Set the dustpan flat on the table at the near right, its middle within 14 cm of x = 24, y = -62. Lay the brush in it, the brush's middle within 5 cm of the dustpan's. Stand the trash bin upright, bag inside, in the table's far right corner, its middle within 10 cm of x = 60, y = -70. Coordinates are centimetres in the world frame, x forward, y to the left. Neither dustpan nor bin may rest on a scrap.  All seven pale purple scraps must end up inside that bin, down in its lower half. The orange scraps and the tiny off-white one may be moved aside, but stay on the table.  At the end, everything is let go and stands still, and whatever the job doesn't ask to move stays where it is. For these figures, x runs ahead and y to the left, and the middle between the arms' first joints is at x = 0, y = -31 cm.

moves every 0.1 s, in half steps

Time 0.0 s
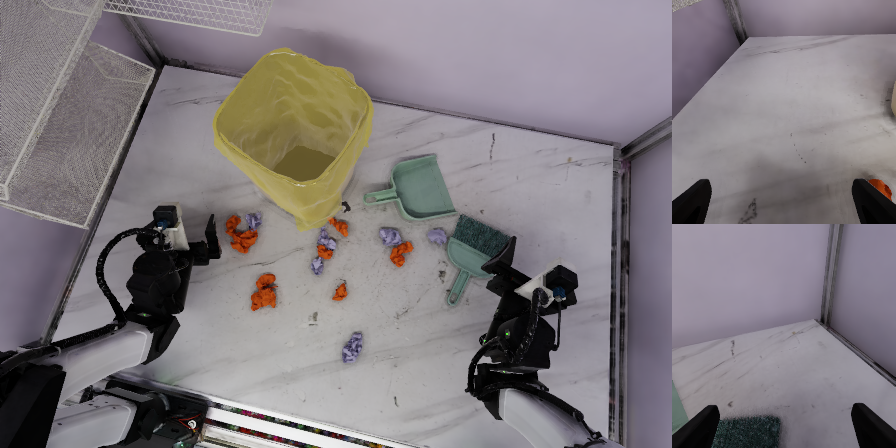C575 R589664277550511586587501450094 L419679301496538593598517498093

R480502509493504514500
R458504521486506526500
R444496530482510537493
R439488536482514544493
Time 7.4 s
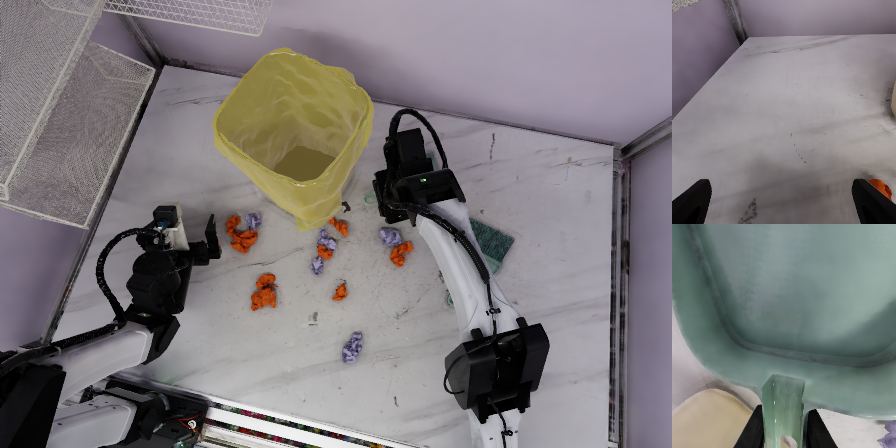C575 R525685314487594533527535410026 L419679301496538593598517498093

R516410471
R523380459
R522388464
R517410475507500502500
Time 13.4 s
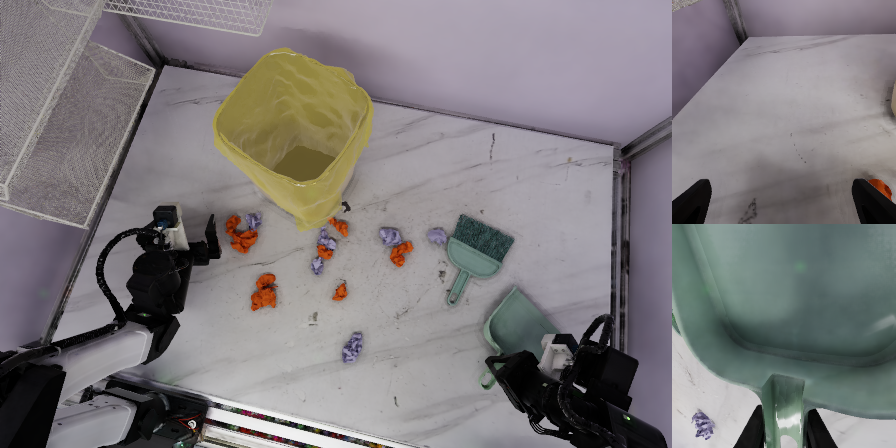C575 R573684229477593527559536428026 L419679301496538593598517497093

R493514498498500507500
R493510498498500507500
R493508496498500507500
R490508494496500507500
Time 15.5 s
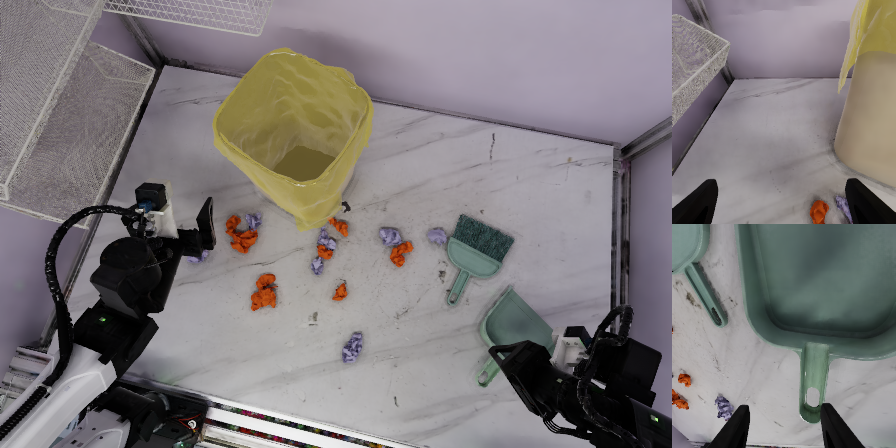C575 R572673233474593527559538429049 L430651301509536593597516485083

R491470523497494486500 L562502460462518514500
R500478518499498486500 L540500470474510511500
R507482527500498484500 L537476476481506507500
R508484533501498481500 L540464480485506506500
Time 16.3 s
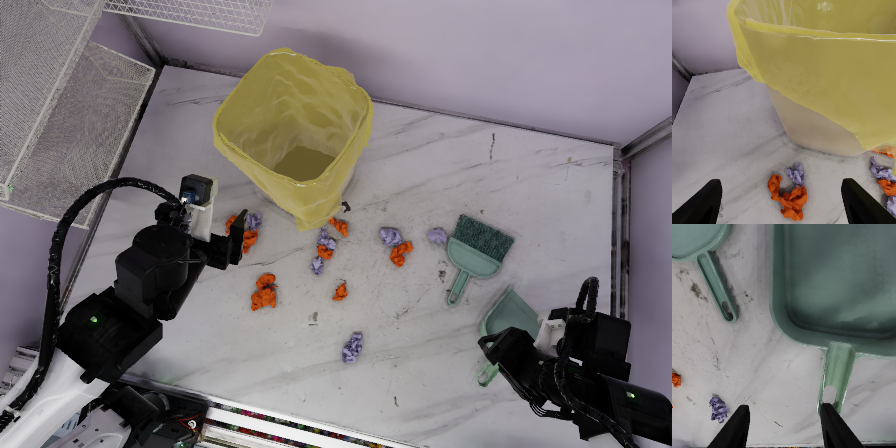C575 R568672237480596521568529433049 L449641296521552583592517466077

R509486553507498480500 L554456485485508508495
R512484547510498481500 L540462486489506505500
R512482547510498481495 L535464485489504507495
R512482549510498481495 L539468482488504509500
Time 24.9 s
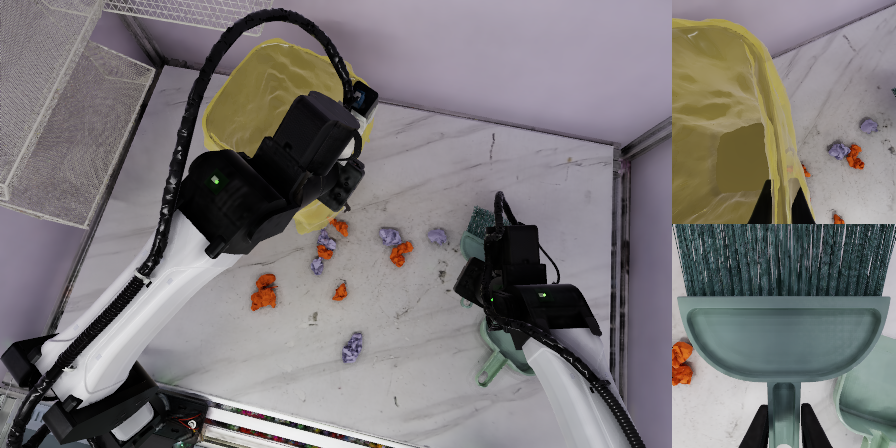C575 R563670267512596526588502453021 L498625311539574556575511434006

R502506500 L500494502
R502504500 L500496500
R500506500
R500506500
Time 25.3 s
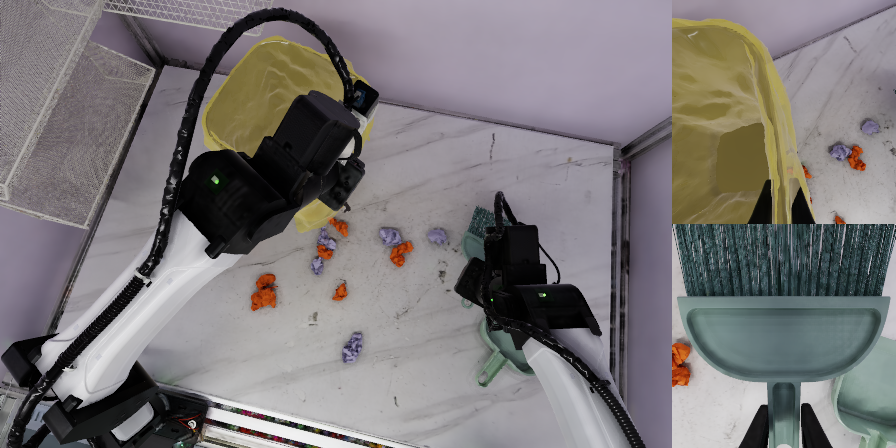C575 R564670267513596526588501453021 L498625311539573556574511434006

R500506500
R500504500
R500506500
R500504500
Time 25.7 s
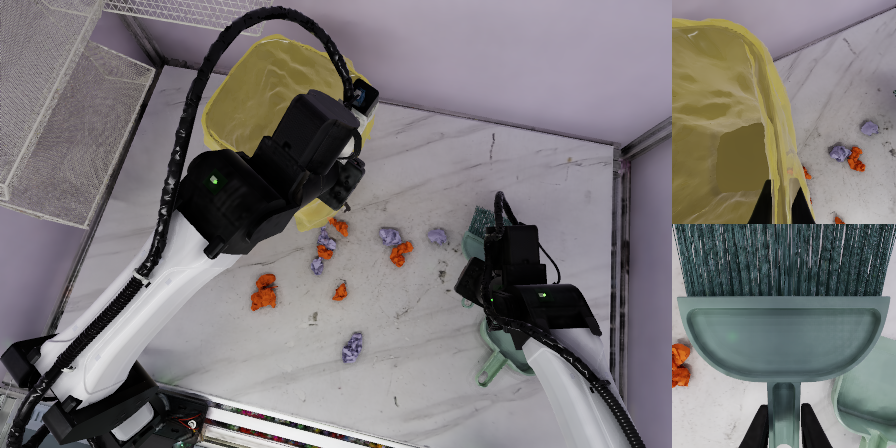C575 R564670267513596526588501453021 L499624311539573556575511434006

R500506500
R498504500
R498506499
R507502478495506503490 L512498474498512500495
R513500453491512506490 L522494449498524500494
R516498432488516509490 L534492428498536500494
R521494417486520512490 L538488410498542499495
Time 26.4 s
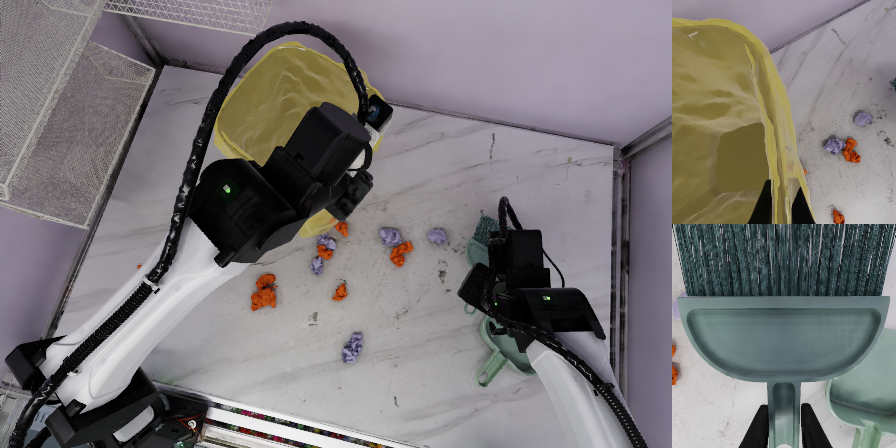C575 R566671263513597521585500448021 L503627306541575551567513427006

R518486413487522514490 L536470405499544494495
R516484414487522515490 L532452405503544489495
R513490410485520516490 L531448408505544486495
R512494408483520516490 L529456408503546487495
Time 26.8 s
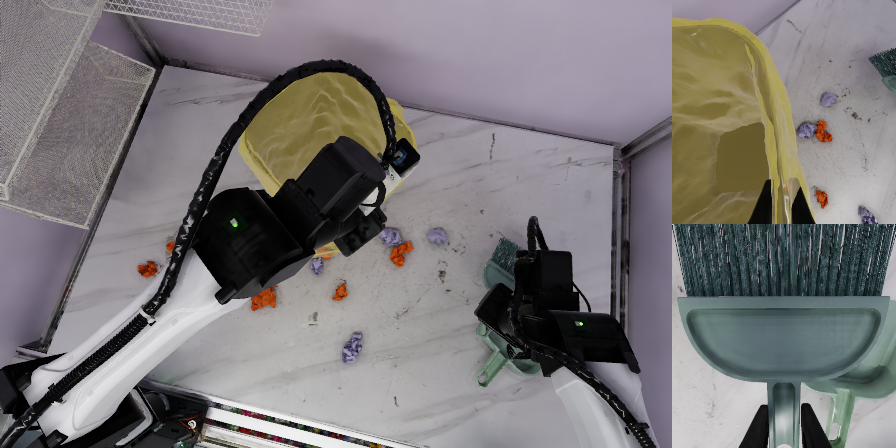C575 R570669252510598515579501438021 L509626294551576541551512415006

R510494407483520516490 L533462409501546489495
R508494407483520516490 L538468410501546489495
R508496407483520516490 L537472408500546490495
R506496408482520517490 L534470405500546490495
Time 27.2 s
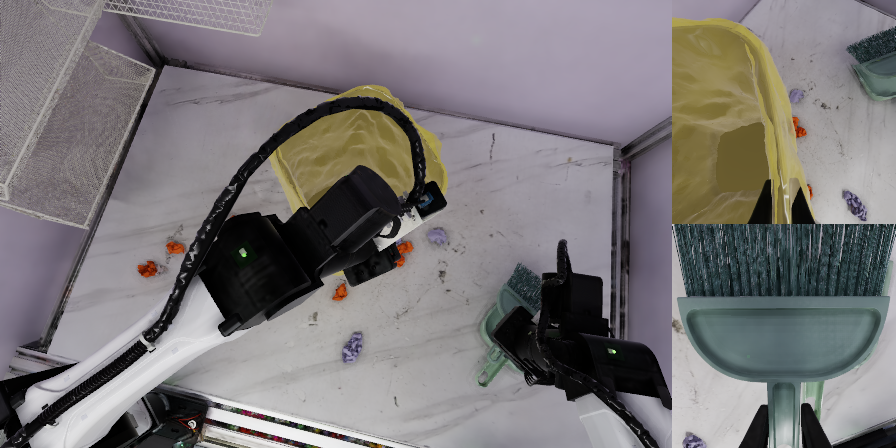C575 R574668242507599509571501430021 L516626282558576529532511406006

R503518419485516514490 L532466404499546488495
R497538431487512514490 L527464403500546490495
R491536449490506511490 L515466426500534490495
R491536473496504509490 L512466431498532490495
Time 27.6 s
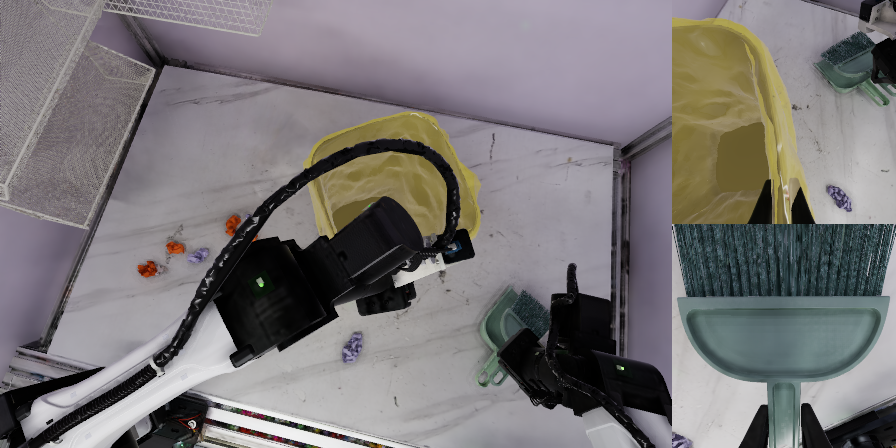C575 R576672232503600501566499425021 L523626271563575517514511402006

R492534492501502506490 L509466436498530490495
R492538492 L508466434498530490495
R491530490 L504466450498524490495
R492524492 L504464450496522491495
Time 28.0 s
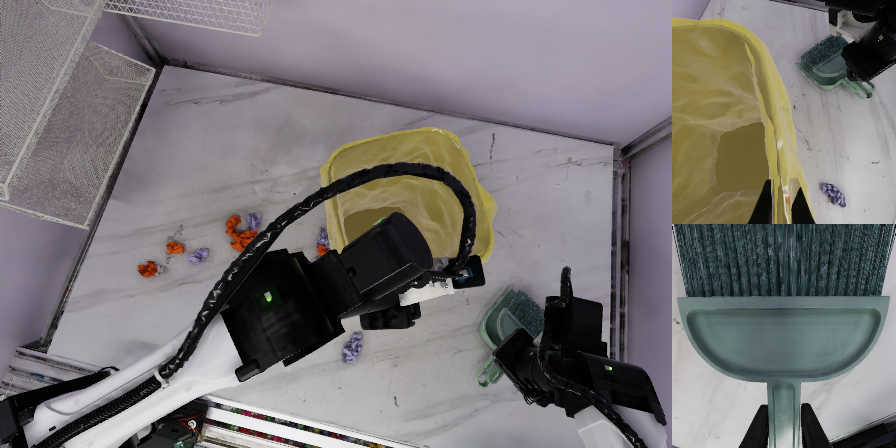C575 R576676233503600503566500425021 L526626266564576511504511401006

R492520492 L503464454496520491495
R491522488498500507490 L503464456498520490495
R490522486496500507490 L506468457496520491495
R490520486496500507490 L506472459496518491495
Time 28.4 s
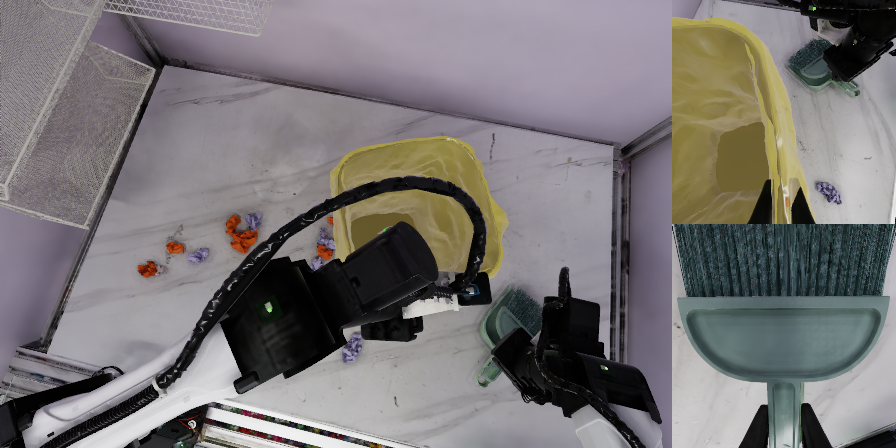C575 R576678233503600504566501425021 L527624262565575507498512401006

R492520485495500505490 L507472461494518491495
R492520483495500505490 L507476463494516491495
R492518483493500506490 L506478466494516491495
R492516483493500506490 L505482472494514493495
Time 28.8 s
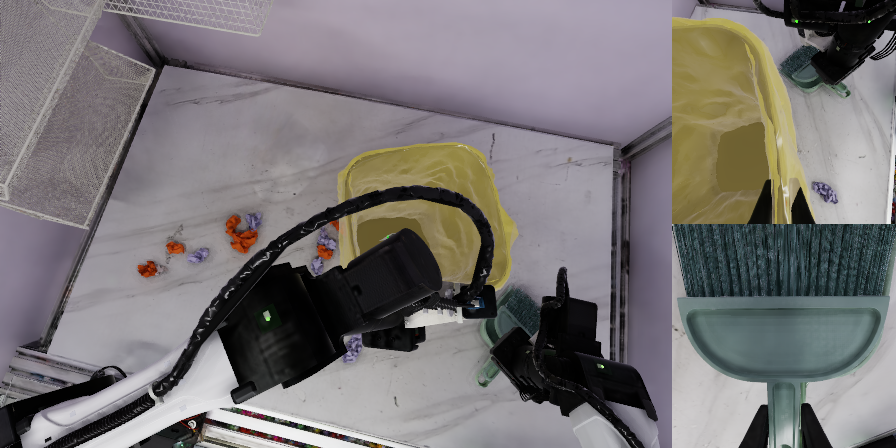C575 R576679234503600505566501425021 L528623260566575505493512401006

R492514483493500506490 L504484476494512493495
R492510483495500505490 L503484479494508493495
R491510482495500505490 L503486481494508493495
R491510482495500505525 L503488481492508494495
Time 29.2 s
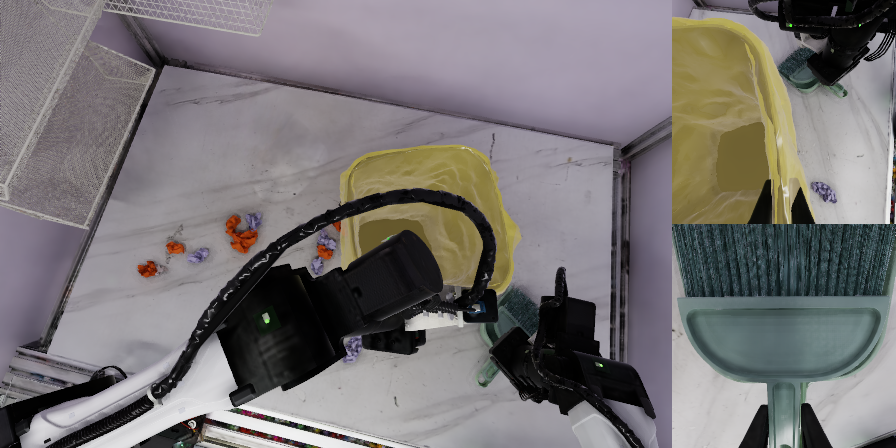C575 R576680233503600504566501425024 L528623259567574503492512401006

R492508483495500505525 L502488483494506493495
R496502491497500505517 L501488487495506495495
R497500495 L500490492
R497500495 L499492496
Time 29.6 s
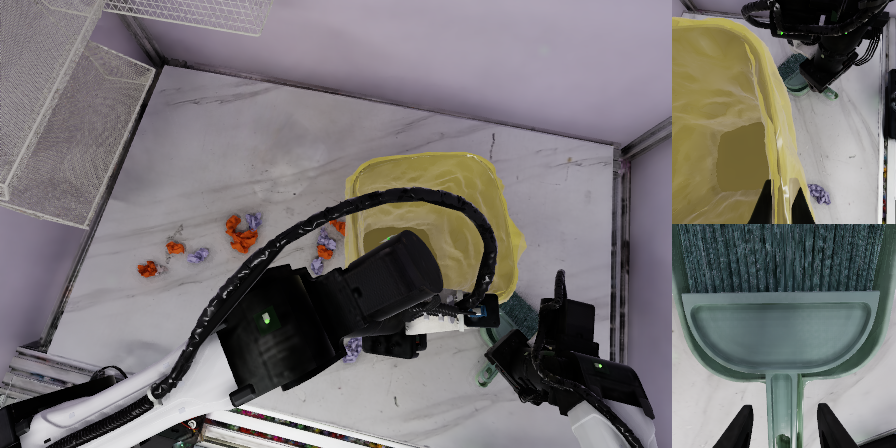C575 R575681232501600503566501424044 L528622257568573499489509401006

R497500495 L498492500
R499500494 L498492500
L497492503
L497492503
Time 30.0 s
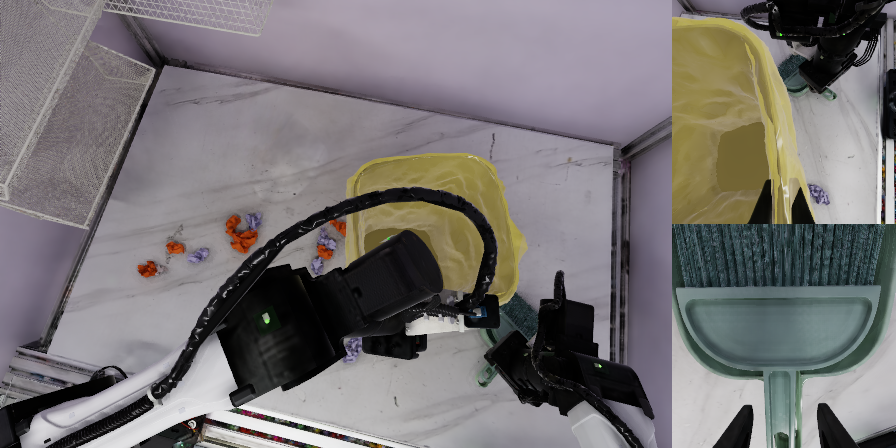C575 R575681232501600502566501425044 L529622257568573499489508401006

L498492500
L498494500
L498494500
L498494500
L498494499
L498494500
L498496500
L498496500
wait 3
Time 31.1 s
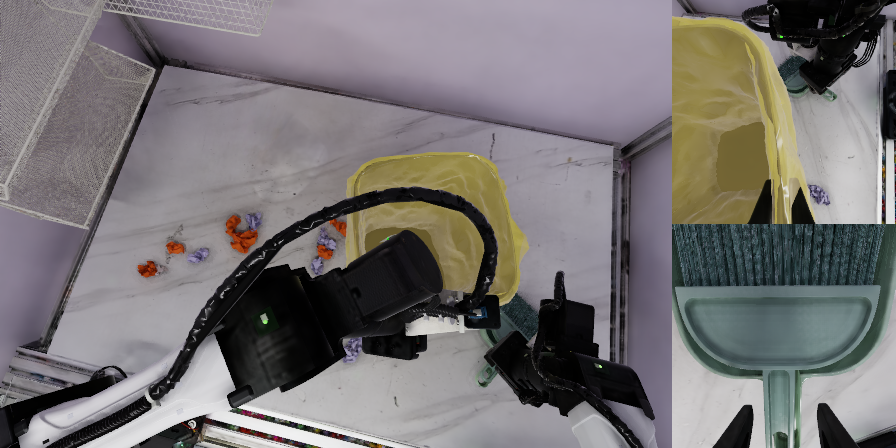C575 R575681231501600502566501425044 L529622257568573499489509401006

hold
hold
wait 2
R500456506
R500412510
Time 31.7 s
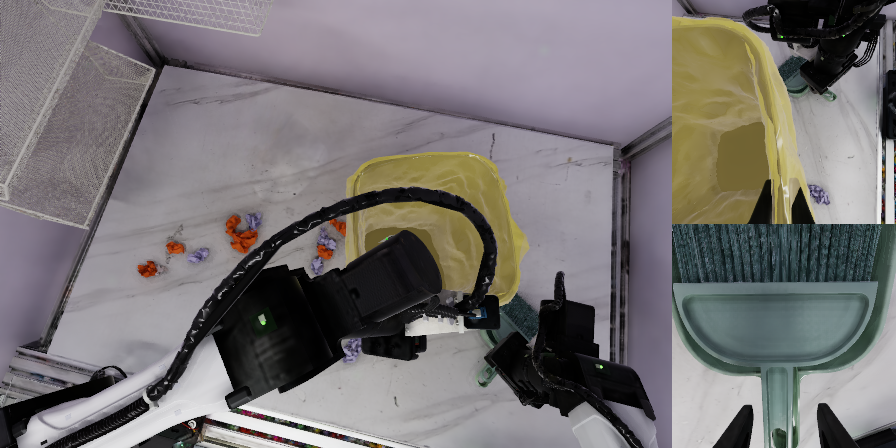C575 R575679231500600501566500425044 L528621257568573499489509401006

R502374533511490495500
R502360549523480492500
R498368552525470492500
R498378558524466490500
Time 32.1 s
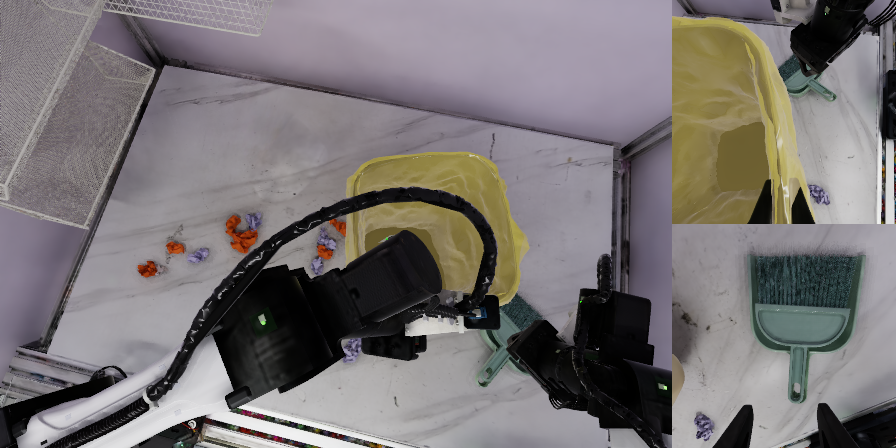C575 R576658239503599514571508430044 L528621257568573499489509401006

R496380569528462487500
R496382577530460486500
R497386581530460486505
R498388585530460486505
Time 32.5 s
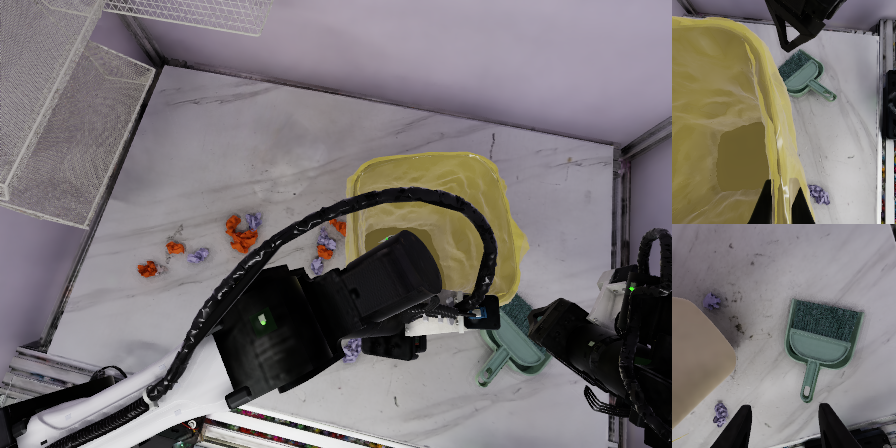C575 R577638250506595531583513445048 L528621257568573499489509401006

R498390585530458486500
R495386588532458488500
R489388589534456487500
R485392590534456487500
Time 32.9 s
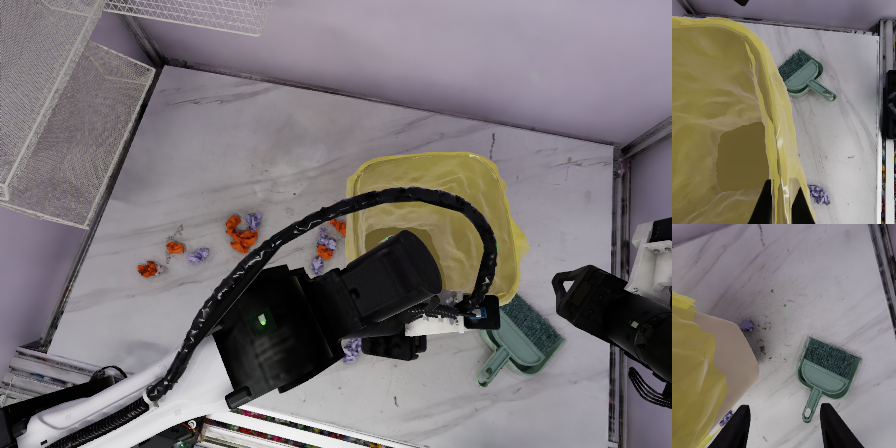C575 R577620261505588548592514464049 L528621257568573499489509401006

R471408590534458487500
R456422589534458487500
R439446585533460490505
R433454587534464489505
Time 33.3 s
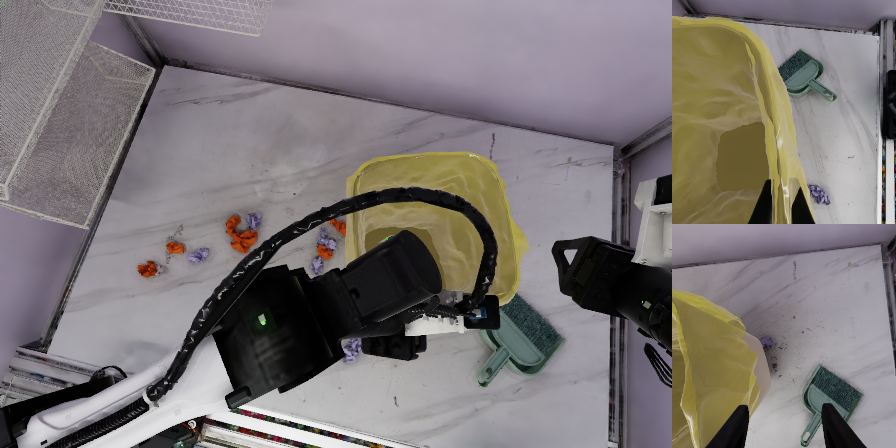C575 R572610270499581558598513483052 L528621257568573499489509401006

R432464583535468491500
R437470577535474491500
R446478571532480494500
R462478555526486496500
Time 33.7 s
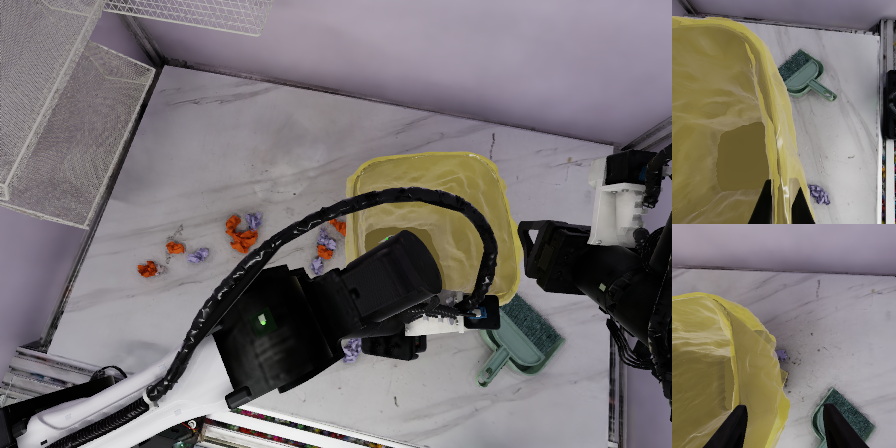C575 R563611277494577564599511497053 L528621257568573499489509401006

R469468549528490497500
R472466544526490498500
R469472541524490496500
R468468537524490496500
